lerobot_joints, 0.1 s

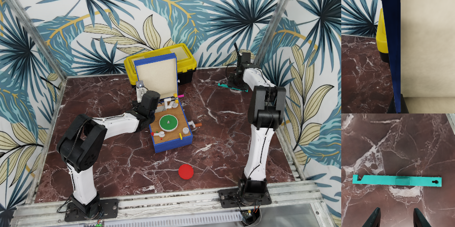R joints -9 130 106 -38 4 12, 545 -395 64, 44 -13 -89, -35 -93 -4, 44. L joints -38 110 66 12 -45 -24, 459 92 131, 90 17 -40, 19 -98 0, 4. Camera -139 -7 882, 55 -3 -84, -8 -100 -1
{"right_j1.pos": -8.6, "right_j2.pos": 130.0, "right_j3.pos": 106.3, "right_j4.pos": -37.9, "right_j5.pos": 3.8, "right_j6.pos": 11.8, "right_grip.pos": 46, "left_j1.pos": -38.2, "left_j2.pos": 110.2, "left_j3.pos": 65.5, "left_j4.pos": 12.2, "left_j5.pos": -44.6, "left_j6.pos": -24.4, "left_grip.pos": 4}

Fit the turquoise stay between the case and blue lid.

{"right_j1.pos": -8.5, "right_j2.pos": 129.9, "right_j3.pos": 106.7, "right_j4.pos": -36.6, "right_j5.pos": 5.8, "right_j6.pos": 11.9, "right_grip.pos": 46, "left_j1.pos": -38.5, "left_j2.pos": 110.3, "left_j3.pos": 65.5, "left_j4.pos": 11.9, "left_j5.pos": -44.9, "left_j6.pos": -24.3, "left_grip.pos": 0}
